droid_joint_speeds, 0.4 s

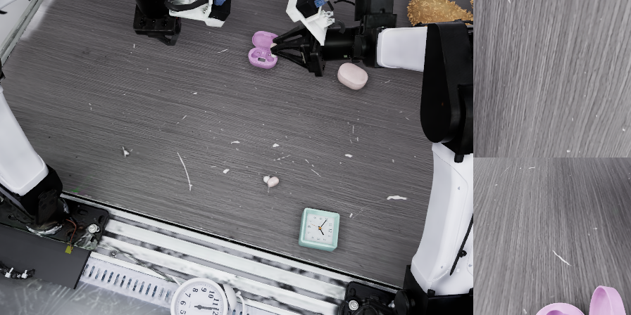R joints 20 131 82 1 -64 -44, 419 7 64, -3 94 -33, 100 2 -3, 19. L joints -19 100 82 -60 -2 61, 349 193 124, 19 -4 -98, -96 -20 -18, 34. Camera -96 -56 703, 38 11 -92, 28 -96 0

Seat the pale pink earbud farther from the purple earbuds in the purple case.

[0.00, 0.08, 0.01, 0.06, 0.00, 0.00, 0.83, 0.00, 0.00, 0.00, 0.00, 0.00, 0.00, 0.65]
